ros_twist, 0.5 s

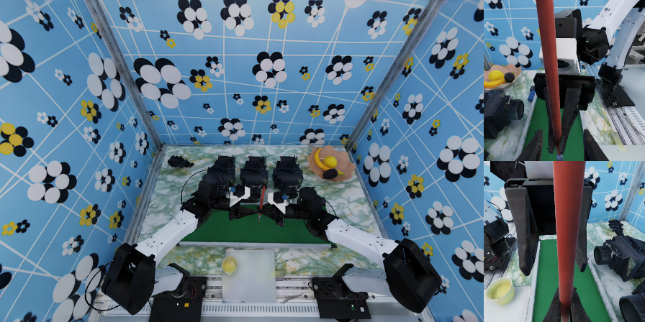R 230 0 209, 15 97 -20, 99 -15 0, 8. L 223 24 249, -4 -98 -17, -100 4 0, 40. Camera -105 70 923, 62 0 -78, 1 -100 0

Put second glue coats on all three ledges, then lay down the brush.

right_twist: {linear: {x: 0.000, y: 0.000, z: 0.000}, angular: {x: 0.00, y: 0.00, z: 0.00}}
right_gripper: {position: 0.000}
left_twist: {linear: {x: -0.001, y: -0.025, z: -0.008}, angular: {x: 0.02, y: 0.03, z: -0.05}}
left_gripper: {position: 0.040}
